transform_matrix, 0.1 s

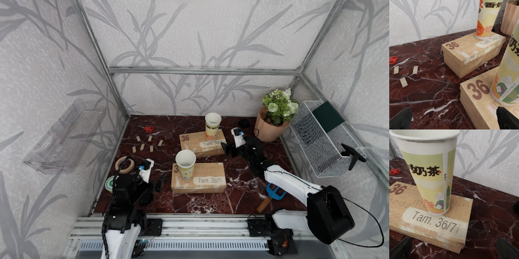R 372 -138 195, 85 40 -35, 45 -89 5, 94. L 198 231 195, 85 -42 -33, -44 -90 0, 94. Camera -139 61 879, 65 -1 -76, 0 -100 1
right matrix: 0.293 0.445 0.846 0.372 0.194 -0.894 0.403 -0.138 0.936 0.046 -0.349 0.195; gripper: 0.094
left matrix: 0.292 -0.443 0.847 0.198 -0.145 -0.896 -0.419 0.231 0.945 -0.001 -0.326 0.195; gripper: 0.094

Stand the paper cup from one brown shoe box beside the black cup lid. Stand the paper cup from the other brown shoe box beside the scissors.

right matrix: 0.290 0.463 0.838 0.379 0.168 -0.886 0.431 -0.112 0.942 0.016 -0.335 0.211
left matrix: 0.266 -0.584 0.767 0.167 -0.183 -0.812 -0.554 0.198 0.946 0.007 -0.323 0.210
